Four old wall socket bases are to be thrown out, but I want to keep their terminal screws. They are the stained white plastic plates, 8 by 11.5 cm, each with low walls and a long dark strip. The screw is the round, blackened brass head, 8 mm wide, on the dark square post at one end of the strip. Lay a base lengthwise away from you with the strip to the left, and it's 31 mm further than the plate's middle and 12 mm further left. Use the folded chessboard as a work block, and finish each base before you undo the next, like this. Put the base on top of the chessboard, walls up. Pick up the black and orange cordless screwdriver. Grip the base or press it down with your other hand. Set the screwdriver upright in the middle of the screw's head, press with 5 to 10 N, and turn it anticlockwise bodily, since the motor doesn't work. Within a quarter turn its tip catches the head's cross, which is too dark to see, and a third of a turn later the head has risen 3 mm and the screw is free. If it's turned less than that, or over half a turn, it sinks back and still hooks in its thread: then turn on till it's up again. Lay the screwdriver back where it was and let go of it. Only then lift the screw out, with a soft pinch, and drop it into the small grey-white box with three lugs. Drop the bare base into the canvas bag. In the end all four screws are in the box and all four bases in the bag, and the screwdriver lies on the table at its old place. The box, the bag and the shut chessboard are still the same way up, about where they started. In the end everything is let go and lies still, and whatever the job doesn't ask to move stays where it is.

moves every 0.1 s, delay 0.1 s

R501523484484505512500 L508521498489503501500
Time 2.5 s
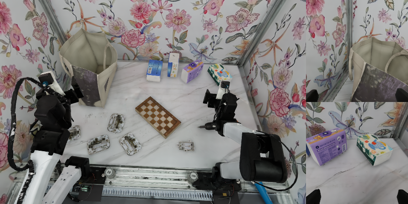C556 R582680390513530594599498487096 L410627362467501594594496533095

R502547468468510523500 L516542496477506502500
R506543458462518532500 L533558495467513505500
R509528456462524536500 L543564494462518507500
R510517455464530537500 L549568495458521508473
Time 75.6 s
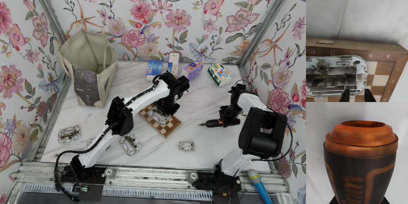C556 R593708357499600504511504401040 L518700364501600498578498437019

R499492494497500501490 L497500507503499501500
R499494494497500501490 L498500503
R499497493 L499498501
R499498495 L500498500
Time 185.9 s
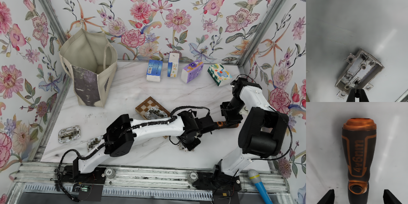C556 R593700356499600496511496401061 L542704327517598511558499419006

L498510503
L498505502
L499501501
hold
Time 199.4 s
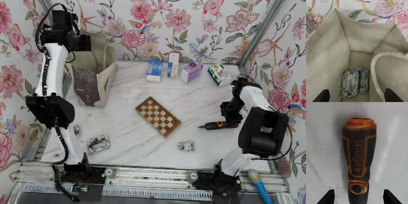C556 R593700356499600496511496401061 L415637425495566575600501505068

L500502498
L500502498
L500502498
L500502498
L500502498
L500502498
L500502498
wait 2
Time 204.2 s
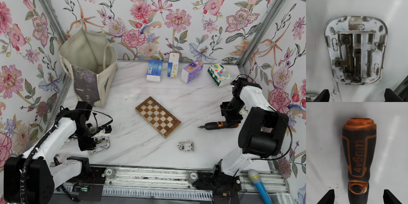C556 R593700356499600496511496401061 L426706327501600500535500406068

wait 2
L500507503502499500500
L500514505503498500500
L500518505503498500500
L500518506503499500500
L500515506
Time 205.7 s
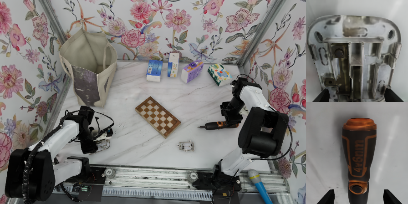C556 R593700356499600496511496401061 L425715326501600500536500407068

L500505503
L500504502
L500504502
L500504502501500500460
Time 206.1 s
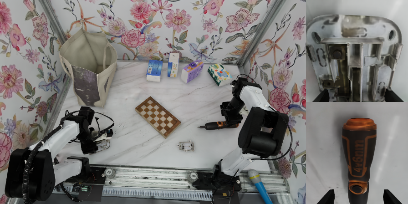C556 R593700356499600496511496401061 L425715326501600500536500407068

L500504502501500500460
L501504500500500500460
L501504500500500500460
L500503493497500500460
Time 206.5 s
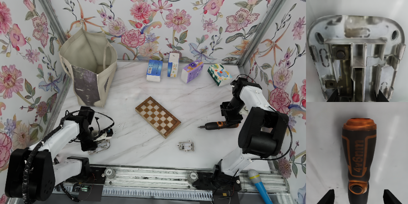C556 R593700356499600496511496401061 L425715327500600501536501407042

L500502486494499500460
L500490487494500500490
L500478489495500500490
L500467497499500500490
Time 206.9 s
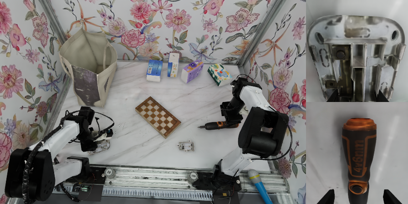C556 R593700356499600496511496401061 L425714324500600497536497407042

L501461509505500499490
L501471508505500499490
L501484502
L500493498
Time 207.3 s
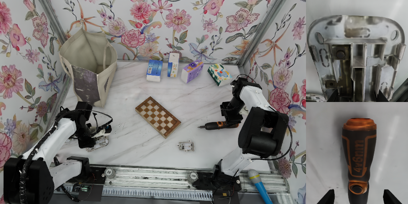C556 R593700356499600496511496401061 L425705327500600501536501407042

L500495499
L501495502
L501495503
L501495503
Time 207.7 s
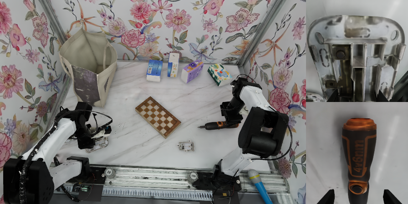C556 R593700356499600496511496401061 L425705326500600500536500407042

L501496503
L501498502
hold
hold
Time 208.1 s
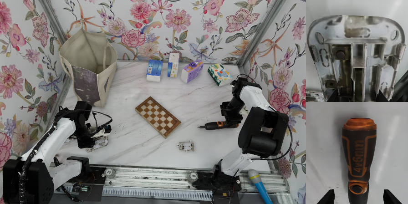C556 R593700356499600496511496401061 L425704327501600501536501407042

hold
L510497508501507499490
L519495516502514499490
L537491528501524498490
L549490536500530498490
L560489543501531498490
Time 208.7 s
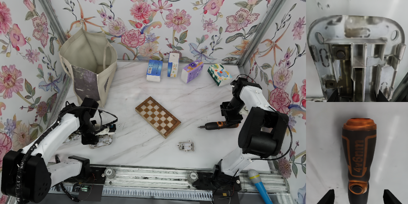C556 R593700356499600496511496401061 L435701332501600500515499401042

L564489545501530498490
L565491545501526498490
L565493544500524499490
L564496542499522501490
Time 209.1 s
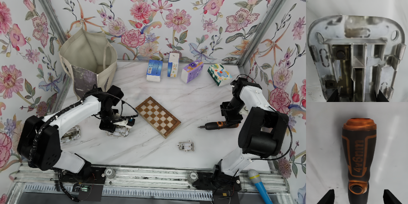C556 R593700356499600496511496401061 L455697345503600500487500401042

L564498539498522502490
L562501536497520503490
L560504534496519505490
L564508539500517503490
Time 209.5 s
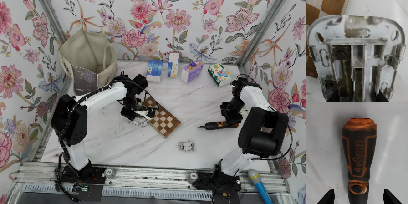C556 R593700356499600496511496401061 L482695362504600500463502407042

L569511544503515500490
L546524529502511502490
L522535513499507504490
L499537497496503506490
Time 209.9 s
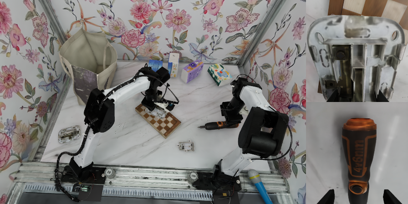C556 R593700356499600496511496401061 L501697373507600504453506412042

L495532497497502505490
L496526499499501504490
L498523501500501503490
L497523500499501504490
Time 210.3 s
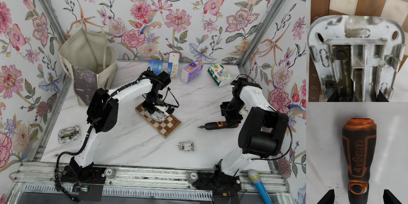C556 R593700356499600496511496401061 L501703372505600501451503413042

L495524498498501505490
L495519498498501504527
L496515499499501504527
L497512500499501503525
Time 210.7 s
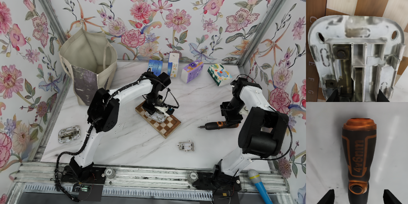C556 R593700356499600496511496401061 L501704372504600500451502413067

L497512500499501503500
L497512500499501503500
L497512500499501503500
L497512500499501503500
L497512500500500503500
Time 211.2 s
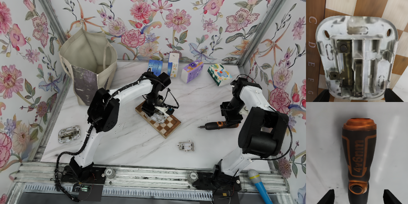C556 R593700356499600496511496401061 L500705372504600500450502413068

L498510500
L498506500
L499503499
L500502499
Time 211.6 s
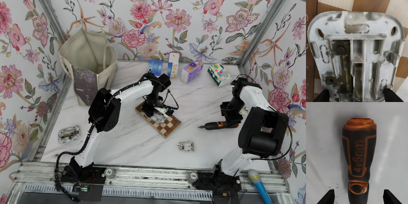C556 R593700356499600496511496401061 L500707372502600501450501413068

L500501498
hold
hold
R502511504505500500494 L504486488494503497500
R504522508510500500494 L507472478488506494500
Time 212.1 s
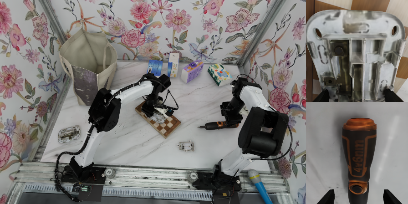C556 R593700357499600497511497401059 L499707372501600500450501413068

R503532507508500500500 L516458482481508479500
R502532507507500500500 L525449491478509464500
R501527507505500500500 L519462497473508451500
R499530501501500501500 L509477501469506445500
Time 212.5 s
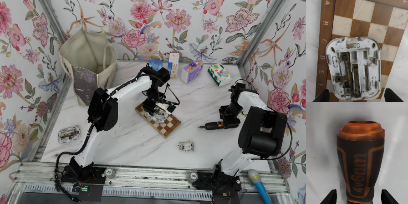C556 R593708357500600501510501401056 L505697369520597486445500417068

R499523498 L500492500469502443500
R499515498 L501497501472499441500
R500506501 L502501498477497450500
R499504500 L503500500483495458500
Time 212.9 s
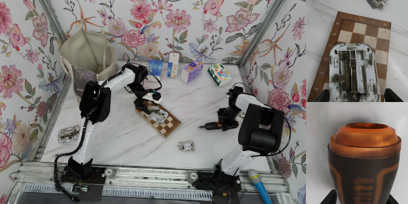C556 R593714357500600501510501401056 L501699370564564457448495415068

R499504498 L506492501491496471500
R499505497 L507485502497497480500
R499504497 L507482504500499486500
R499503498 L505484503500499490500
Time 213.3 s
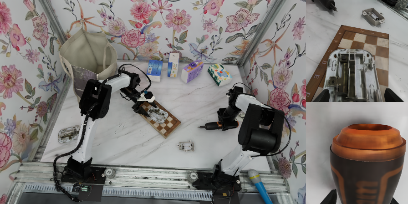C556 R593714357499600501510501400056 L501701369575548454450497414068

R499501500500499500460 L503486502500499492500
R500501500500499500460 L503488502499499494500
R500501500500499500462 L502490502499499495500
R500501501501499500461 L500492502499499497500
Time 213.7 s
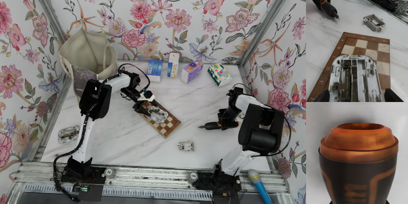C556 R593714356499600500510500400040 L503699369578542455450500414068

R500501501501499500461 L499494501
R498501496498499501490 L499496502
R497501490496499501490 L499498501
R497490491496499501490 L499498501
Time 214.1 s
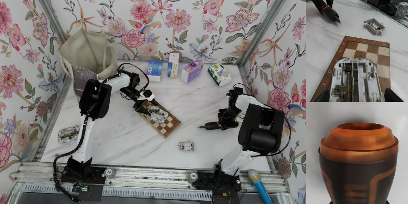C556 R593714356499600500510500400040 L503697369579541455450501413068

R498479492497499501490
R499469496499499501490
R500460501501500500490
R502462507504501499490
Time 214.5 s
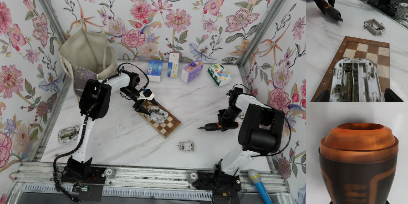C556 R592712354497600496511496401040 L503697369579541455450500413068

R503468507505501498490
R502477503504501499490
R501481500
R501482502503501499490
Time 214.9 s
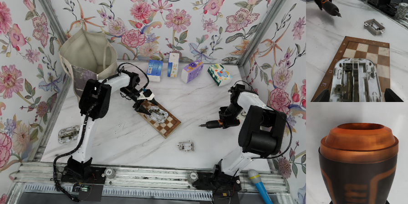C556 R593709355497600498511498401040 L503697369579541455450500413068

R502482502503501499490
R502483503503501499490
R502488504503501499490
R501495502
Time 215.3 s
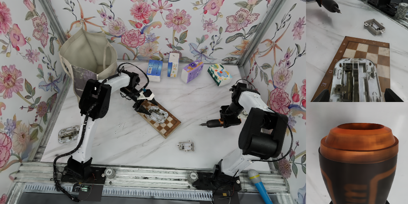C556 R593704356498600501511501401040 L503697369579541455450500413068

hold
hold
hold
hold
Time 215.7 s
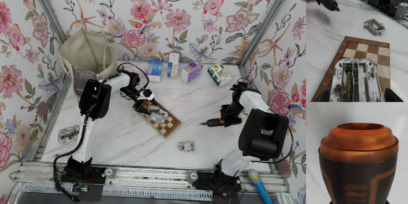C556 R593704356498600501511501401040 L503697369579541455450500413068

R500493506504494491490 L500505502502500500500
R500485511508488483490 L501510504503499500500
R486465519519478474490 L501515505
R472450526528470469490 L500519503501498500500
R459435531538466467490 L499521500
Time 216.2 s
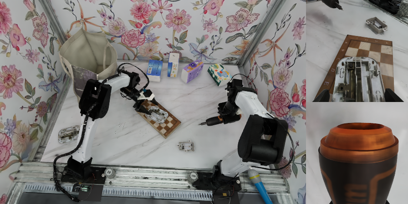C556 R587695359515598515530510405040 L503699371580541456451503413068

R455426537544467467490 L498522498498498501500
R452419539551471468490 L499517499
R449412540556475469490 L499514499
R447411532560482470490 L499511499
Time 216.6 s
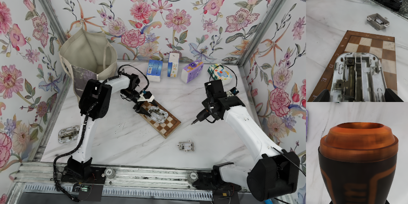C556 R567674366524575562571530436040 L503701371580542457452503412068

R446407525563488472490 L499511498
R445424511558497472490 L499510498
R445437500552506472490 L498510498
R431469493539511471490 L499509498
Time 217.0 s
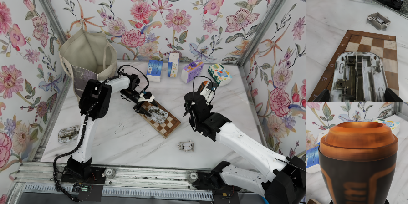C556 R550660370522537590590528466040 L503702371580542457452503412068

R414498488528514469490 L499507499
R411516489519514473490 L500506499
R414527491513515478490 L500505499
R432525493510514486490 L500503499
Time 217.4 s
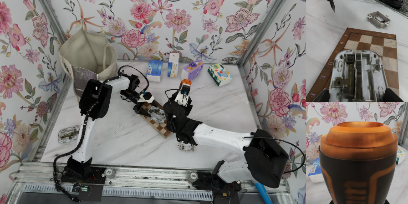C556 R528662373530510595595502470040 L503704370580542457452502412068

R450515497509513496490
R478498497508511505490 L500501500499500500463
R502482497508509511490 L500500500500500500463
R510478499508508513490 L500500500500500500479
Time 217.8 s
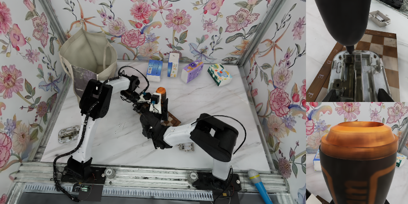C556 R513670373536503593593490464040 L503704370580541457453501412042

R507484499506505511490 L500499500500500500490
R504488499505503509490 L500499500500500500490
R502489499504502508490 L500499500500500500490
R501490500504501508490
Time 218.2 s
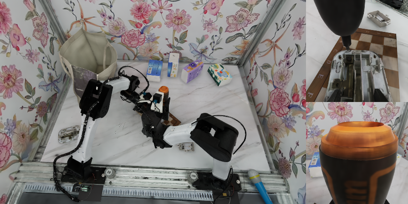C556 R515668372540502592591494460040 L503704370580541457453501412042

R500492500503500507490
R500494500503499505490 L499499497499501500490
R500495500502499504490 L497499494498502501490
R499497500 L498499496499504500490
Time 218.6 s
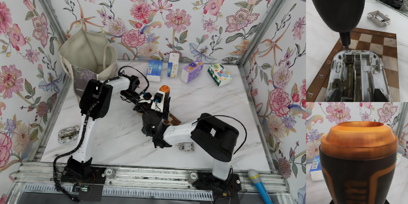C556 R515666372541502591591499459040 L503704370580541457452501412042

L499499499499505500490
L501499503500505500490
L501499503501504500490
L500500501500503500490
